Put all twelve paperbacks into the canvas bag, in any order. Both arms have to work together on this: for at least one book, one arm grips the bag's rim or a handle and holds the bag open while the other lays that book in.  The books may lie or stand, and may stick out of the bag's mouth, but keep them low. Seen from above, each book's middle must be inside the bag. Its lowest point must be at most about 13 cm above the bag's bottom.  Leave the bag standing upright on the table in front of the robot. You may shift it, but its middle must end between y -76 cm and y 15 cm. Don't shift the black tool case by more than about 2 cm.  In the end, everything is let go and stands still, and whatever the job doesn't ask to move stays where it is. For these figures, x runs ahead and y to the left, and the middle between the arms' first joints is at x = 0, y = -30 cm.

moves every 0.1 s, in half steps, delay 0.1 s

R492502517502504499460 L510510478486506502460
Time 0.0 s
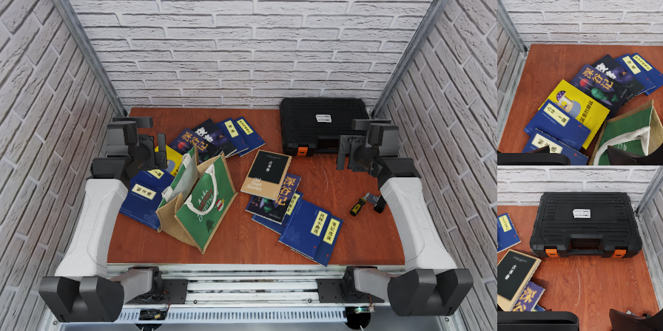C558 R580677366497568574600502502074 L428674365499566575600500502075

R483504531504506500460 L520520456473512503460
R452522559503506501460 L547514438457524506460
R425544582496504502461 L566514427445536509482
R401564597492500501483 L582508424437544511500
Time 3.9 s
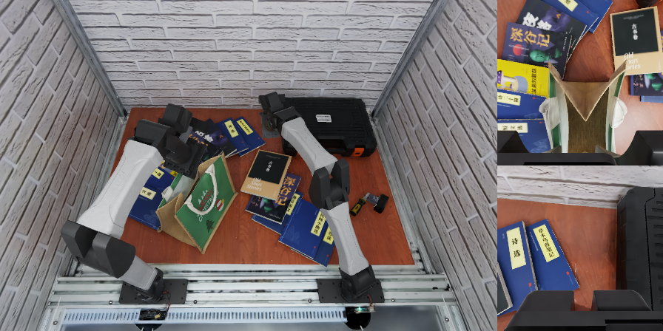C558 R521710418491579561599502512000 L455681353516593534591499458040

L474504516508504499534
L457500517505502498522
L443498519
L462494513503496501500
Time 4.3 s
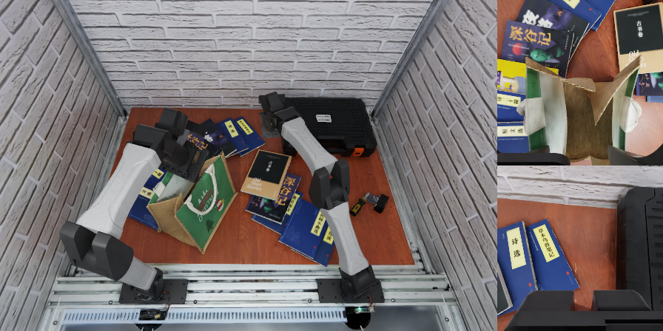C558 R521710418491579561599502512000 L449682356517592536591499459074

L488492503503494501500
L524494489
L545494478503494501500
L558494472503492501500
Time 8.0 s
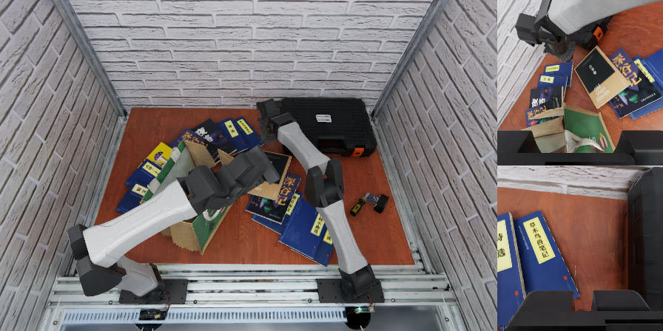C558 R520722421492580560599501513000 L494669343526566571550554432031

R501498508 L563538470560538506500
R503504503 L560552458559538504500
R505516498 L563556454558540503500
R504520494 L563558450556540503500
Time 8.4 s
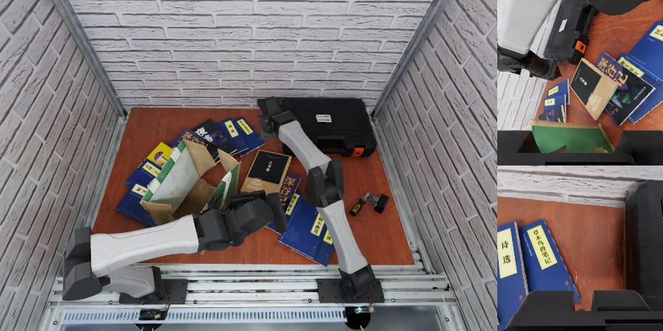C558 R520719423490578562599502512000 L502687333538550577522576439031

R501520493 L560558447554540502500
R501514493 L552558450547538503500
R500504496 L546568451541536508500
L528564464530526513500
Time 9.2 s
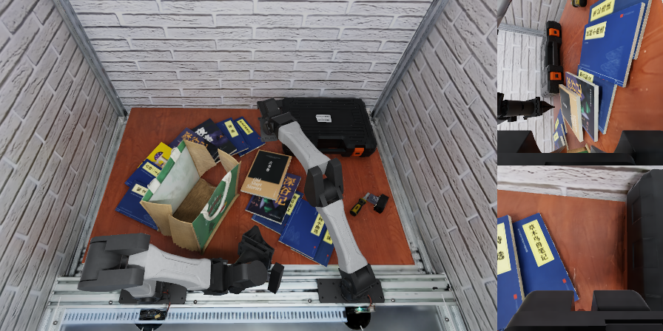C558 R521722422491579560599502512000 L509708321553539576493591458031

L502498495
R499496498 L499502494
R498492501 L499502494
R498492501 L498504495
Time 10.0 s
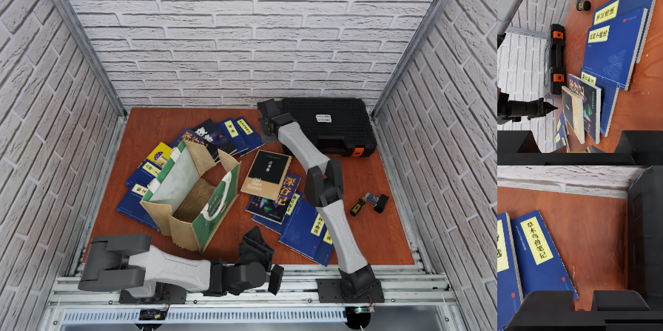C558 R521723422491580559599501512000 L509707321554537576495591459031

R499490503
R499490503
R499490503
R499490503
R499490503
R499490503
R499490503
R499492503
R498494501
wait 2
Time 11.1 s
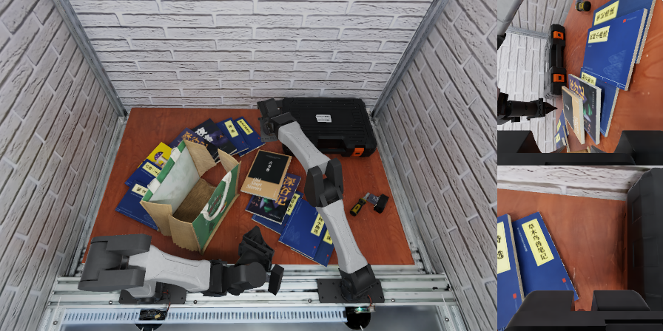C558 R521722422491580560599502512000 L509707321554537576495591459031

hold
R500504500
R503510501
R503510501
R502516499
R501520502
R501516502
R500516504
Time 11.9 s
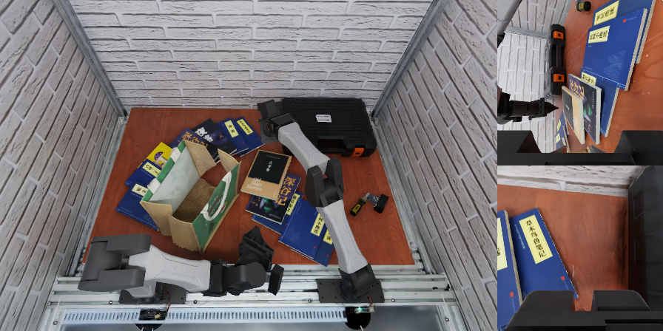C558 R521724421492580559599501512000 L509707321554537576495591459031

R501518506
R501514506
R501516506
R501518506
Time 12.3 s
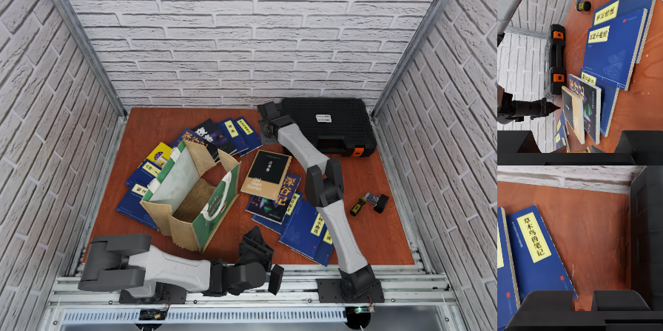C558 R521726422491580559599501513000 L509707321554537576495591459031

R502520504
R503520503
R502518505
R501518506
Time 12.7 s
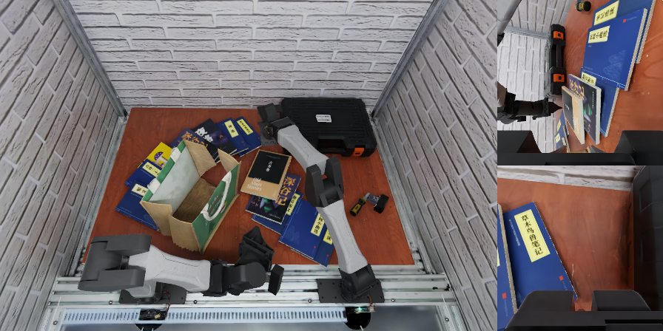C558 R521729421492580559599501513000 L509707321554537576495591459031

R501518506
R501522506
R502526504
R502526504
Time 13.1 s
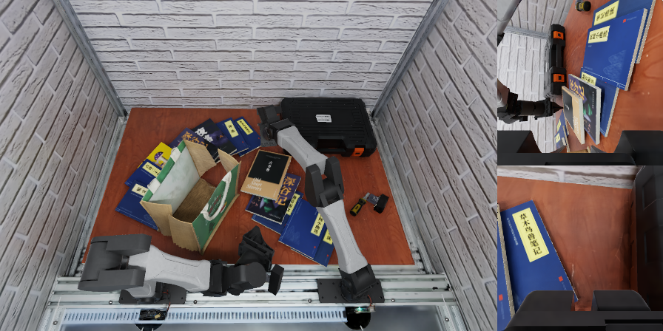C558 R521730422491580559599501513000 L509707321554537576495591459031

R502526504
R502528504
R502528504
R503534503
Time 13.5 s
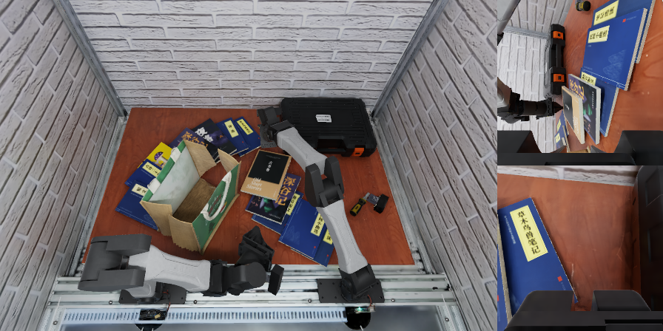C558 R521732422491580560599501513000 L509707321554537576495591459031

R500500500
hold
hold
hold
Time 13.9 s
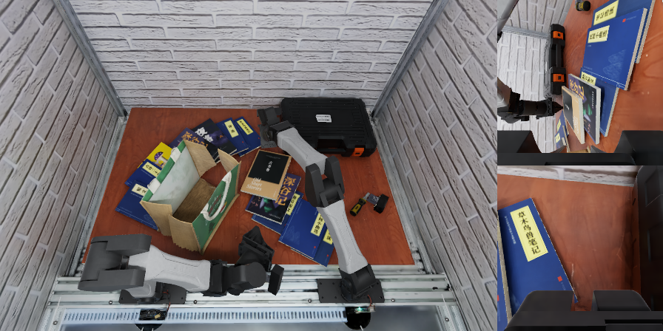C558 R521731422491580560599501513000 L509707321554537576495591459031

R500498500
R500496500
R500496500
R500496500
R500496500
R500496500
R501496502
R500496500
R501496502
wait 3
R499498503
R498498505503502503500
R495502502
R494510496
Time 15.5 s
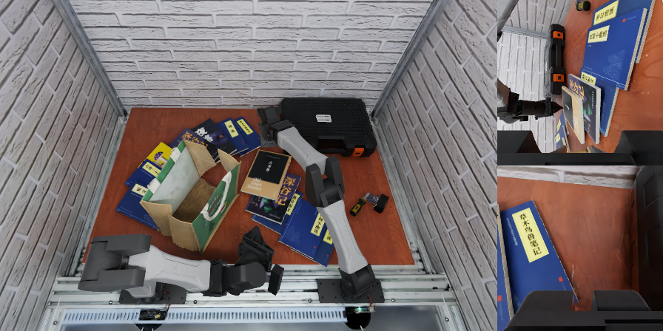C558 R521730422491579561599502513000 L509707321554537576495591459031

R491516484
R489520476503500501500
R488520468
R480516465
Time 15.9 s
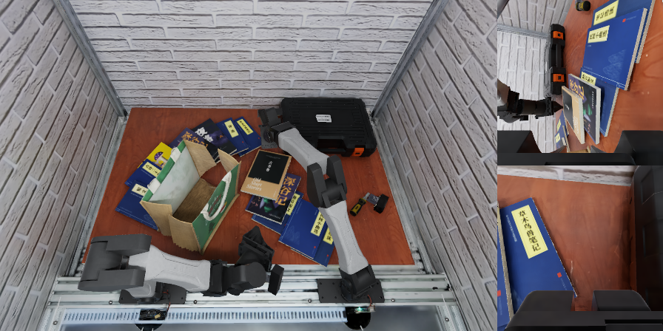C558 R522731419491580560599502513000 L509707321554537576495591459031

R473510459505498502500
R472510456
R473512444
R475518434498498501500
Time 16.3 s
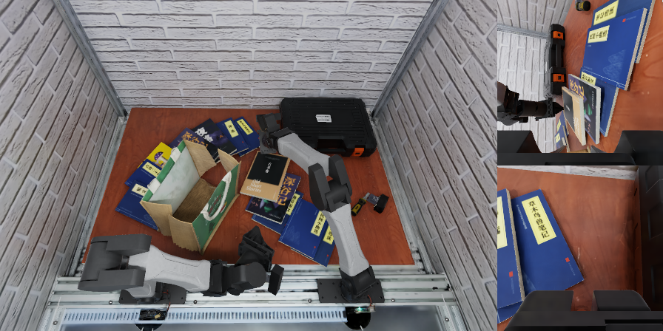C558 R519730412489577562599502514000 L509707321554537576495591459031

R476520425
R476522421495496498500
R478526416495496498500
R479526413494496496500
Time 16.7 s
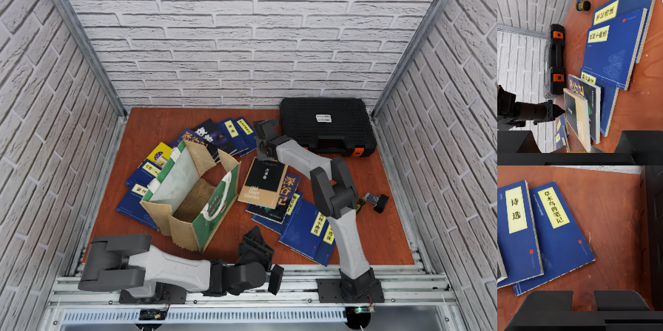C558 R516728403487577563599503517000 L509707321554537576495591459031

R482528416492496497500
R486530419491496495500
R492532427489498494500
R498536431488498492500
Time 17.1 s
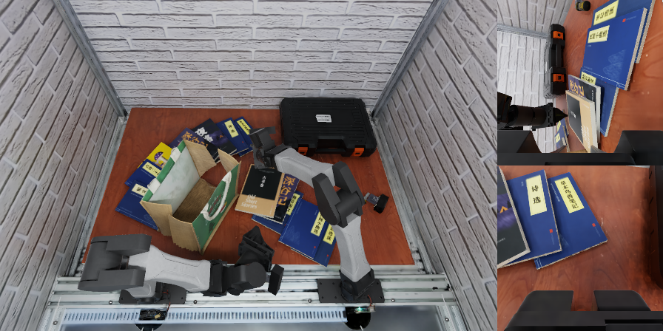C558 R512727393485576563598503520000 L509707321554537576495591459031

R508532444485498491500
R518526452482498488500
R521494469482500488500
R522462479484500489500
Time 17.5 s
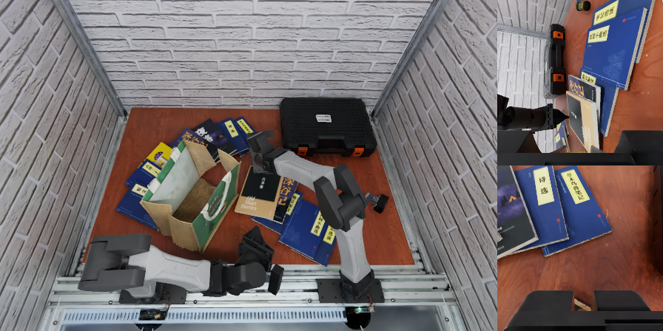C558 R513725389487580559598501521000 L509707321554537576495591459031

R509444496494500496500
R499436507501500502500
R500464504
R504492500
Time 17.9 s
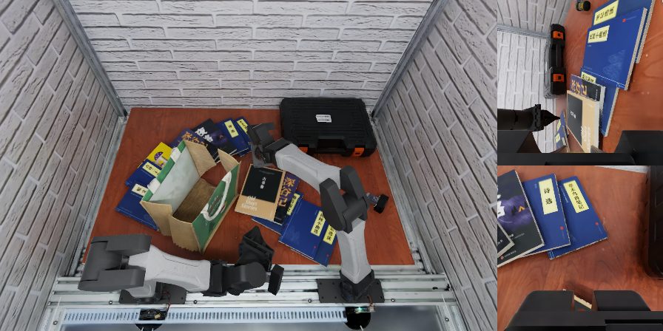C558 R511714391485578561598503521000 L509707321554537576495591459031

R509516491494500496500
R510526489493500494500
R508522492494500496500
R508522494494500496500
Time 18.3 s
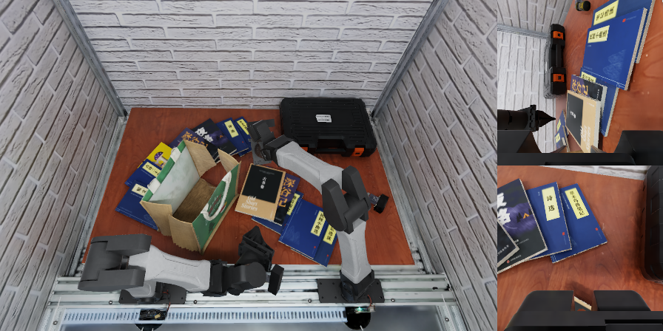C558 R512714391485578560598503521000 L509707321554537576495591459031

R508522494
R506520495
R505520496
R502518495
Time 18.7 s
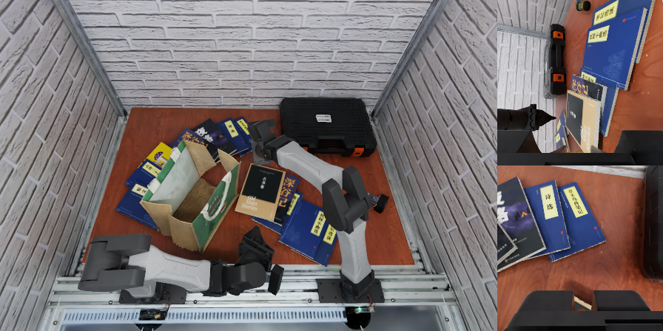C558 R512714391486579560598502520000 L509707321554537576495591459031

R502518495
R502516495
R501516497
R499512498
R500510500
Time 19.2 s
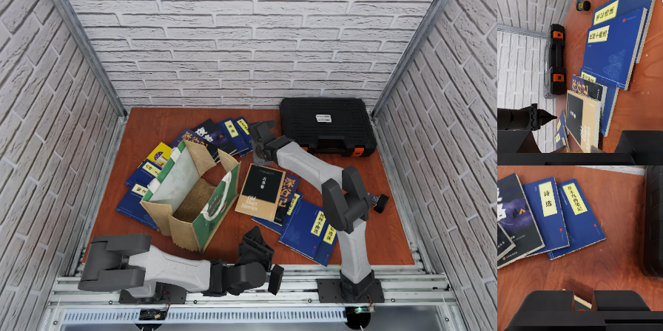C558 R513715390486580559598502520000 L509707321554537576495591459031

R500508500
hold
hold
hold
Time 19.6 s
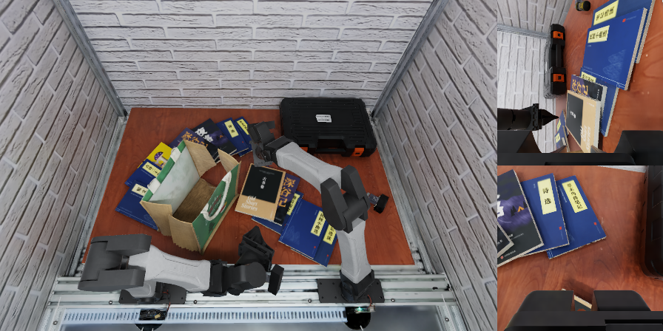C558 R513716390486580558598502521000 L509707321554537576495591459031

hold
R514498492497500499500 L503500507500502496500
R529494483495498498500 L507500515500502489500
R568480470490500498500 L499514531501498487500
R601454462488504499500 L494524546501496487500
R630418457490506502500 L487538558500494489500
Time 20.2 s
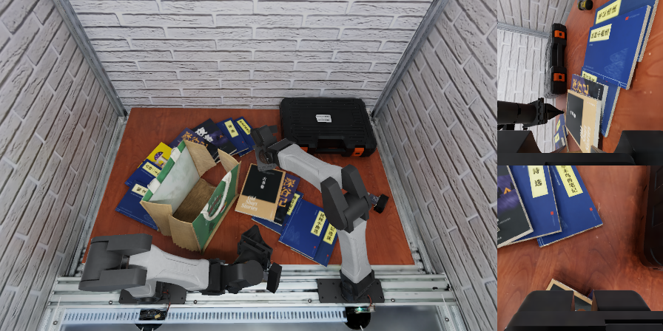C558 R524720384491586550598500519000 L507711325553535577499591459031

R639396458495506502500 L485542559500494491500
R639396453495504502500 L484542557500494491500
R638412445490502502500 L483540556500494491500
R637426439487502499500 L485536544500496496500
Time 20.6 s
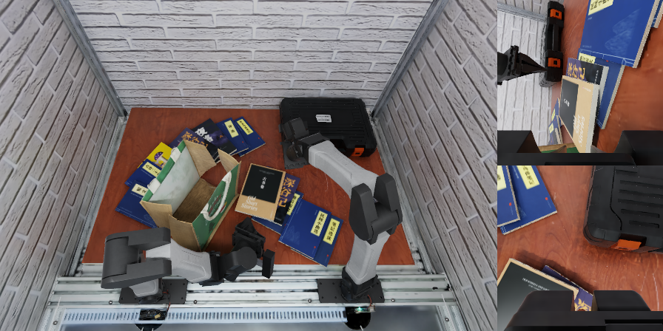C558 R548707379493588547599502513000 L500720335546537581501591458031

R637432434484502498500 L484532533500496500500
R629432440488502499500 L497516519
R621430446491502500500 L505504511
R590438466500502500500 L509498505
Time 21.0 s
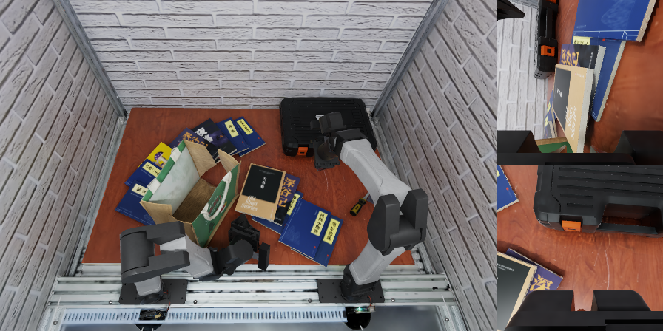C558 R571700372496592540600501506000 L498723338544538581501591458031

R563442483504502500500 L509498505
R527450497509500500500 L506500504
R504452505512498501500 L506500504
R496456506513498501500 L504502505
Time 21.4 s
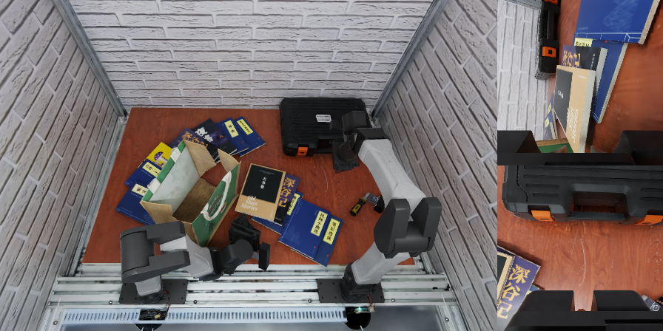C558 R577699370497593537600501504000 L499722338545537581501591458031

R496456506513498501500 L503502503
R497456508513498501500
R497456508513498501500
R497460508513498501500
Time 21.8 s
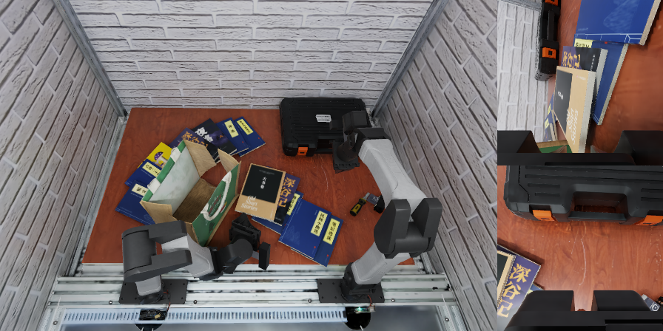C558 R577697370497592539600501505000 L499723338546537581501591458031

R498472505509500500500
R498490501
hold
R497508499
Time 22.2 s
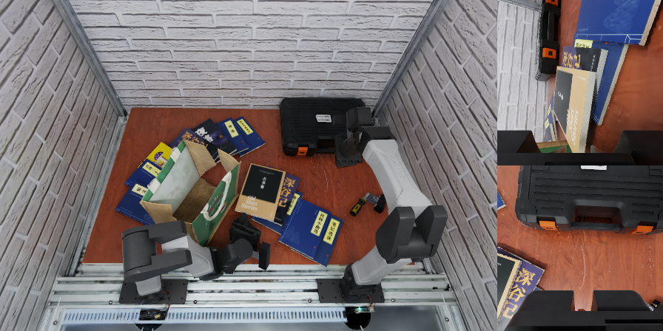C558 R577692371497590544600501505000 L499723338546537581501591458031

R497508499
R498508501
R500508500
R500508500
R500508500
R500508500
R500508500
R500506500
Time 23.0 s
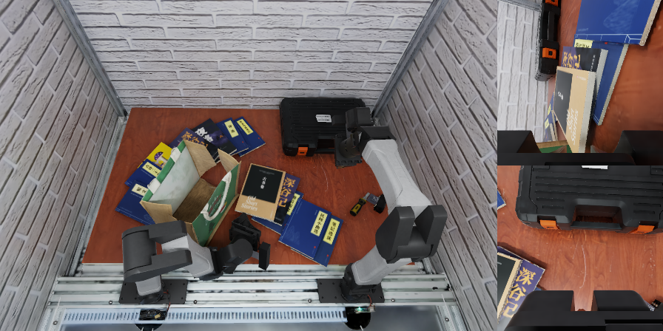C558 R576693371497590543600501506000 L499723338546537581501591458031

hold
hold
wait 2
L506502504500502496500
L510504509500502491500
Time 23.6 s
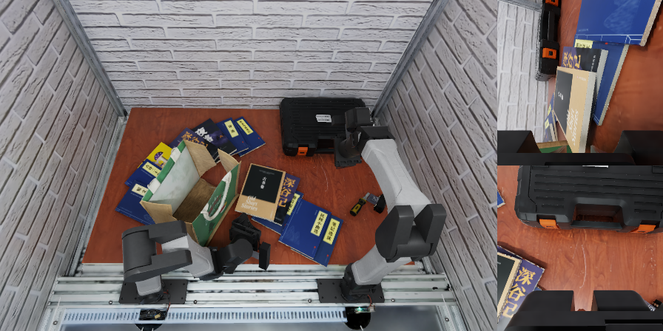C558 R576693371497590543600501506000 L499723338546537581501591458031

L511514515500502491500
L512518517501502493500
L509516511
L507510506500502496500
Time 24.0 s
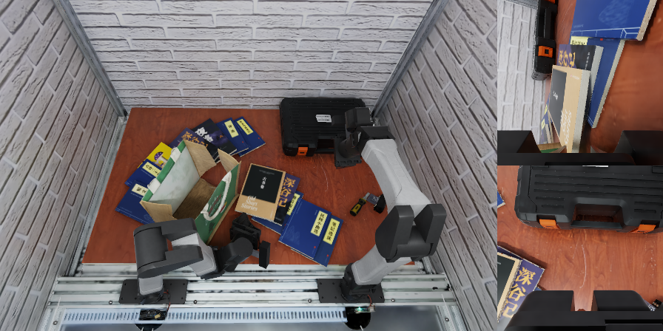C558 R576693371497590543600501505000 L499728340546538581501590457031

L507502501
L507500501501502497500
L508500508
L509500516500504500500
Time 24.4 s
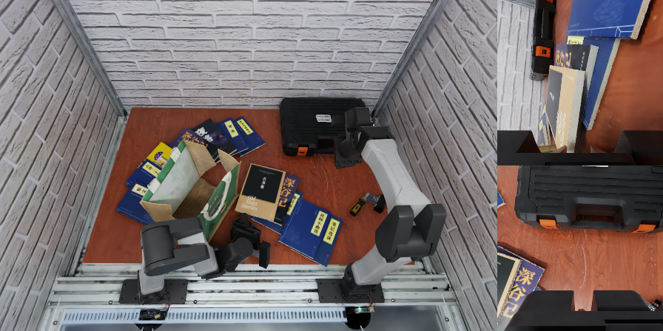C558 R576693371497590543600501505000 L500728340546537581502590457031

L511498524
L512498527
L511498526
L513500525
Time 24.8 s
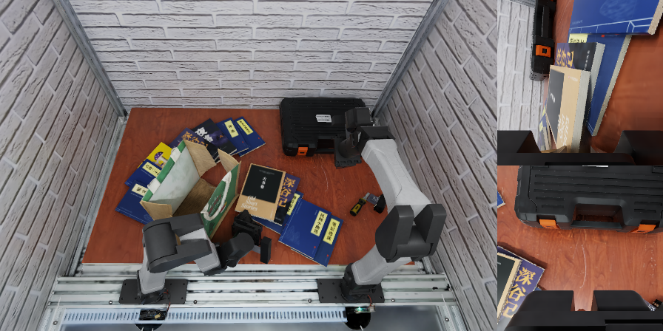C558 R576693371497590543600501505000 L501728345546537581502590457031

L509500520502502499500
L505500517
L503498507501502497469
L502498504499502498469
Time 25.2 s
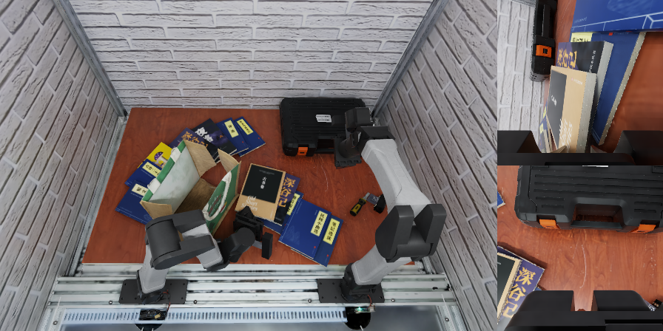C558 R576693371497590543600501505000 L502728348545536581502591458019

L502502499499502498482
L504502498497502499485
L504502498497502499485
L504502498497502499485
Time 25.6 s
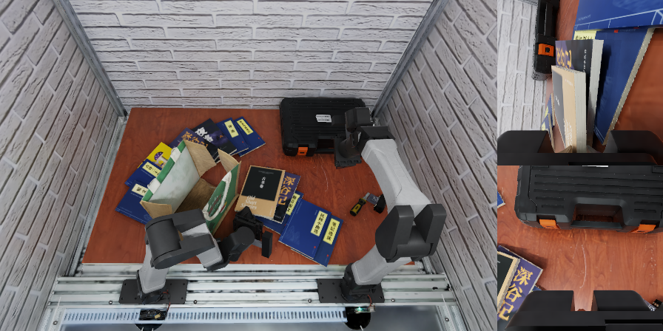C558 R576693371497590543600501505000 L501728348545536582503591458016

L496500495494502507490
L490496491492502512490
L487470490491502515490
L485446491491502515490
L497410497497502503490
L510386502503500492490
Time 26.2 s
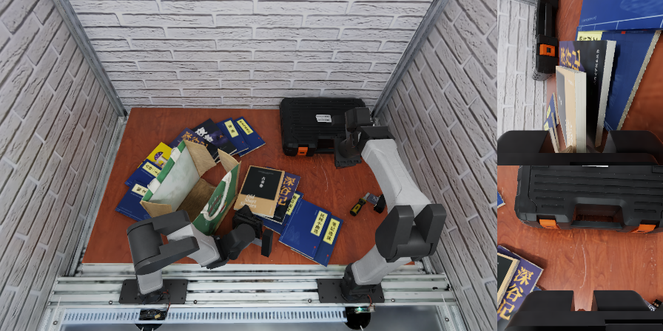C558 R576693371497590543600501505000 L501719348545539581500590457014

L509422500501500493487
L501462497499500498489
L494496496497500503491
L493502494499500503491
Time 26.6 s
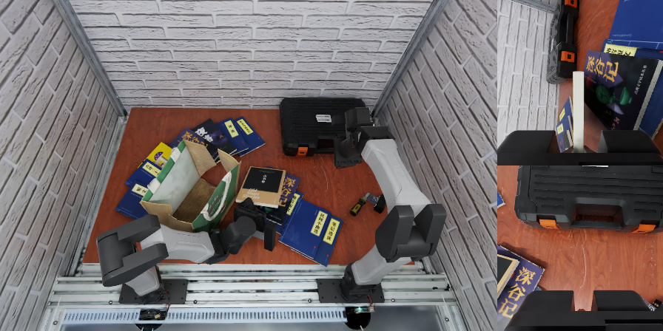C558 R576693371497590543600501505000 L503710348547536581503591458010

L496496495500500500491
L497496497
L497496497
L497496497
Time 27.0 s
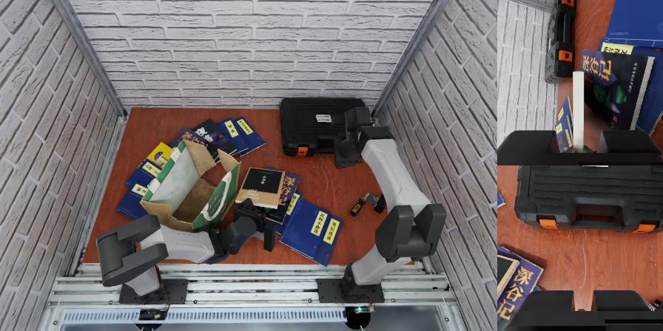C558 R576693371497590543600501505000 L503710348547537581502590457010

L497496497
L497498499
hold
hold
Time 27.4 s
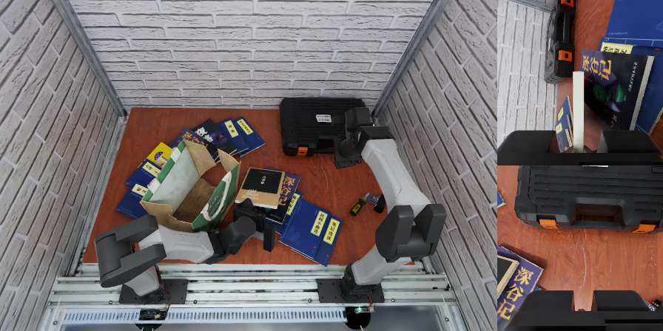C558 R576693371497590543600501505000 L502709348547537580502590457010

hold
L487500495494496507491
L478500490487492515491
L483454492483488510491
L495408498481484506491
L508360503485482496491
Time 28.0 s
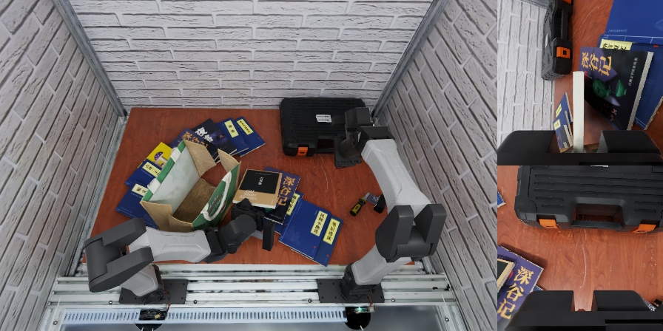C558 R576693371497590543600501505000 L501704347543544579501587451010

L516328506487480486491
L517314508491480480491
L515314509493478479491
L508326508495478483491
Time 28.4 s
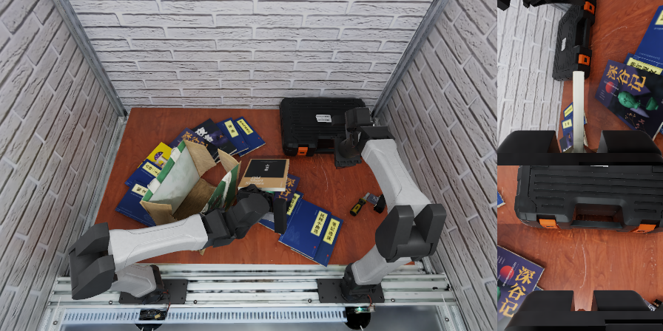C558 R576693371497590543600501505000 L507672348543544579516582445010

L507338506493478485491
L508362508492480486491
L510384509490480487491
L481412497486478482491
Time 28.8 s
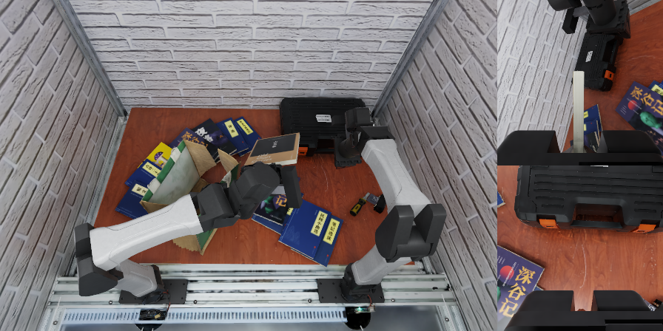C558 R576693371497590543600501505000 L510647349543542580531577444010

L454426490481474473491
L401448474477468462491
L366456464473464453491
L335456453470462448491
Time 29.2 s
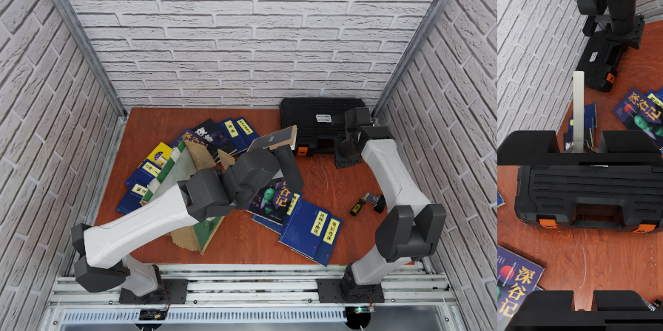C558 R576693371497590543600501505000 L501642346539546579545565439010

L325454447468464442491
L340462445468468444491
L357474445466474447491
L387480452468482453491
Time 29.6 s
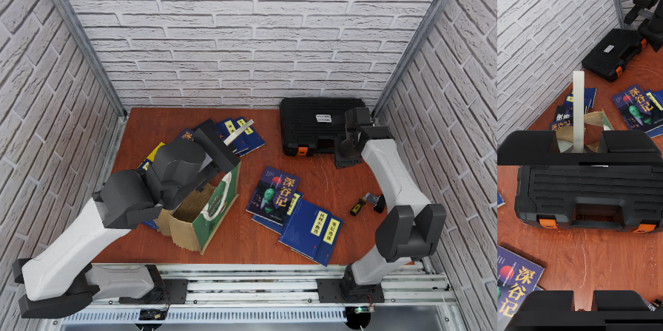C558 R576693371497590543600501505000 L467634337535548580576536445010

L407474458473488455491
L430464470485490461491
L442458478495492465491
L459456492504492474491
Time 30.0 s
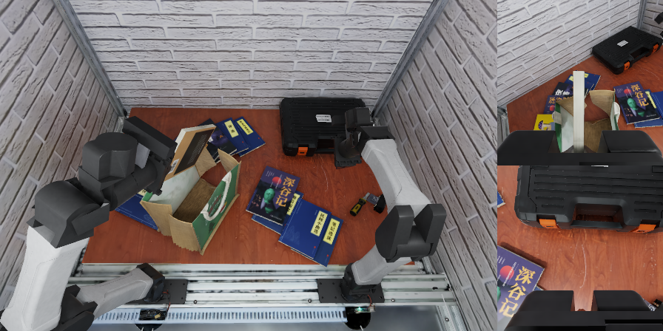C558 R576693371497590543600501505000 L451633333531552580587518454010

L467456504510492483491
L489460509511498491491
L505464511513504494491
L510466513512506497491
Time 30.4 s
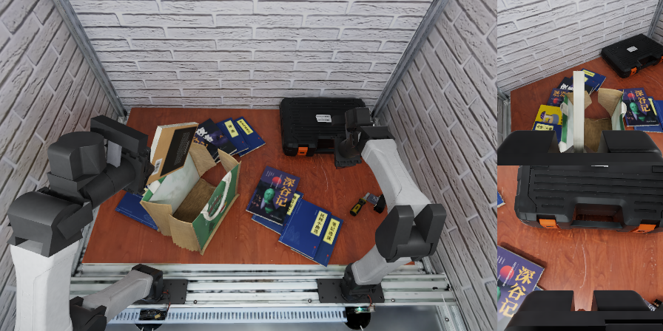C558 R576693371497590543600501505000 L445632332529551581591511460010

L508468514512506497491
L507466516514504498491
L507468516514504498491
L505470517513504499491
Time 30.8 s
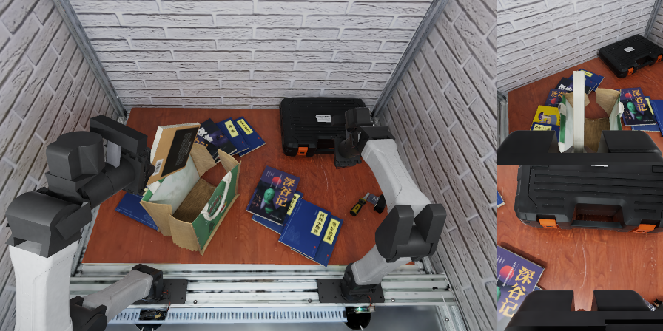C558 R576693371497590543600501505000 L446631332530551581591511459010

L505474515513502499491
L505480515510502498491
L502488510506500499491
L502494504
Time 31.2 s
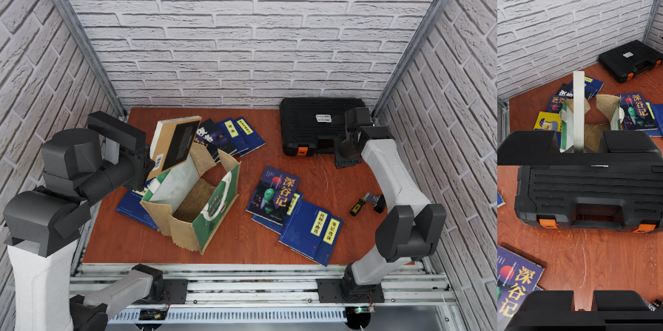C558 R576693371497590543600501505000 L446628334532547583590512458010

hold
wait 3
L491522489490496502491
L486544478479494507491
L481580471464492512491
